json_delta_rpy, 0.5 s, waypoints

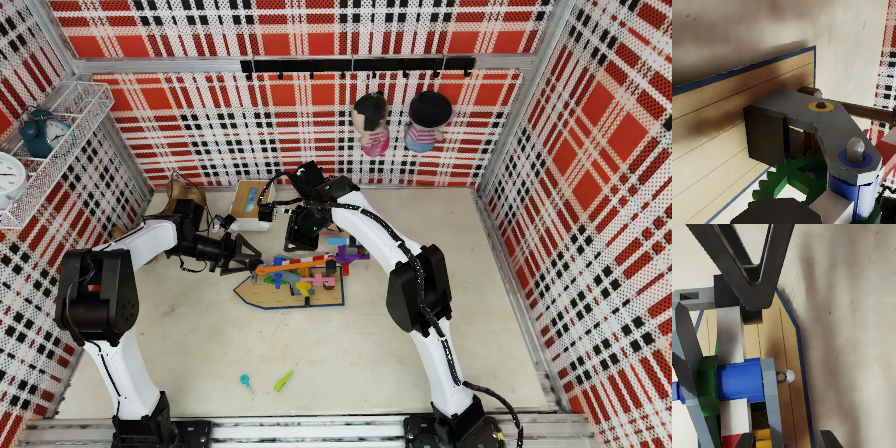R 391 48 179, 8 56 -83, 100 -7 5, 28. L 381 151 119, 6 -83 -56, -1 -56 83, 58. Camera -133 -64 879, 64 0 -77, -1 -100 -1

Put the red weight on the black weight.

{"right": {"position": {"x": 0.1, "y": 0.3, "z": -0.2}, "grip": 0.31}, "left": {"position": {"x": -7.4, "y": 41.3, "z": 22.4}, "rotation": {"roll": 0.5, "pitch": 0.8, "yaw": 1.2}}}
